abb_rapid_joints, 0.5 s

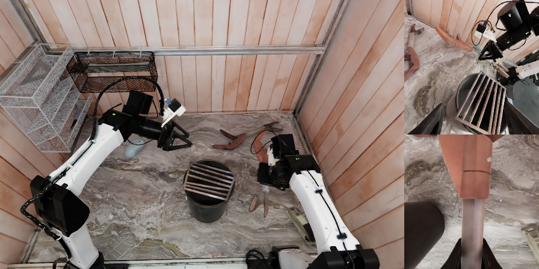R joints 1 69 61 -61 -5 15, 261 -280 165, 35 12 -93, -17 -97 -19, 22. L joints -24 105 106 -51 59 16, 336 -9 308, -6 -91 -41, -88 -14 45, 72. Camera -120 -57 884, 64 -1 -77, -2 -100 -1
T_ROB_R: MoveAbsJ [1.5,68.5,61.2,-61.1,-5.4,14.8], vmax, fine, tool0;
T_ROB_R: g_MoveTo 21.6;
T_ROB_L: MoveAbsJ [-24.5,104.8,105.7,-50.9,58.6,16.4], vmax, fine, tool0;
T_ROB_L: g_MoveTo 72.3;

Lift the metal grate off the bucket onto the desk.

T_ROB_R: MoveAbsJ [9.7,80.9,49.6,-43.0,14.4,24.1], vmax, fine, tool0;
T_ROB_R: g_MoveTo 0.0;
T_ROB_L: MoveAbsJ [-31.7,115.7,122.2,-79.4,50.4,62.1], vmax, fine, tool0;
T_ROB_L: g_MoveTo 72.0;
